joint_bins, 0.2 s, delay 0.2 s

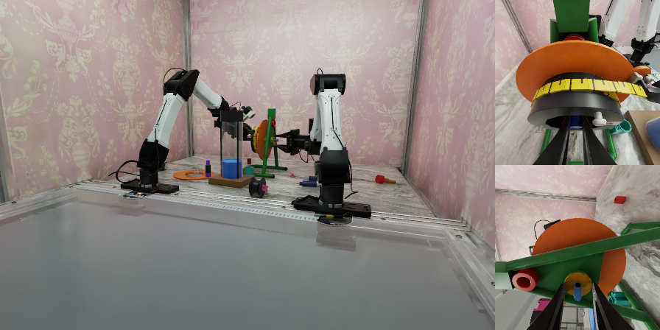R joints 15 119 49 75 -62 90, 386 -48 146, 22 98 0, 6 -1 -100, 37. L joints -13 119 91 -40 68 68, 397 52 153, -7 -93 -36, -100 8 -2, 16. Camera -796 -343 273, 92 33 -19, 34 -94 0

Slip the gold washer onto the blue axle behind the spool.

128 128 128 127 128 127 138 128 128 128 128 128 128 0
